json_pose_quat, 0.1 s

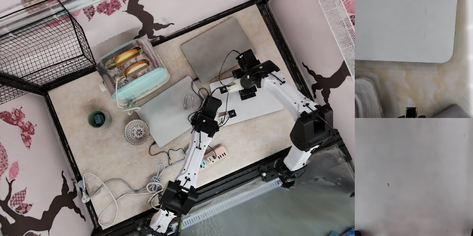R 410 -278 29, 2 2 -100, 100 -10 2, 92. L 312 -89 47, -7 -32 -94, -100 8 4, 9. Camera 327 70 959, 7 -3 -100, -39 -92 0
{"right": {"position": [0.410, -0.278, 0.029], "rotation": [0.000, -0.740, -0.672, -0.017], "gripper": 0.092}, "left": {"position": [0.312, -0.089, 0.047], "rotation": [0.137, 0.670, -0.724, 0.097], "gripper": 0.009}}

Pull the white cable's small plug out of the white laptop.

{"right": {"position": [0.407, -0.281, 0.022], "rotation": [0.008, -0.740, -0.672, 0.003]}, "left": {"position": [0.334, -0.066, 0.103], "rotation": [0.129, 0.668, -0.727, 0.097], "gripper": 0.000}}
